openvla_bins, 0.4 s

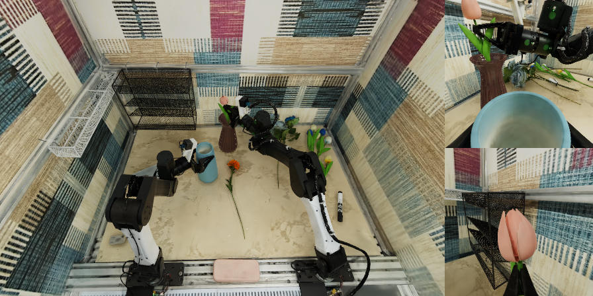R 17 -181 920, -77 -60 21, 63 -65 44, 3. L -69 15 878, 81 -46 36, 58 63 -52, 77. Camera 884, 0 -62 -78

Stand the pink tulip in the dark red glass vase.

128 128 129 128 128 127 94 128 128 128 128 128 128 97
